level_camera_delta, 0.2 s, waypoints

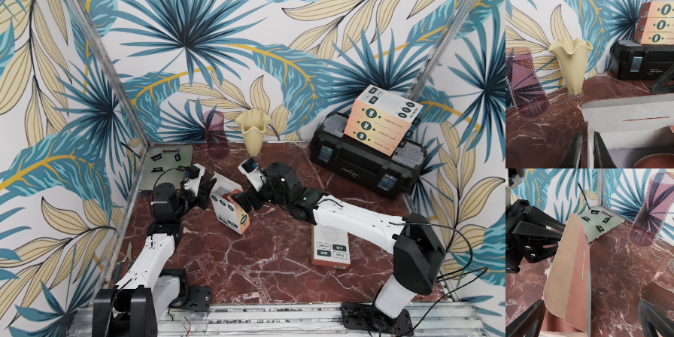R -34 662 435, -74 46 48, 58 8 81, 89. L -139 674 470, 58 16 80, 81 -1 -59, 10. Camera 883, 0 79 61, 100 0 0

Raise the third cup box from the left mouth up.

R509491474504502503501 L502495488491499507513
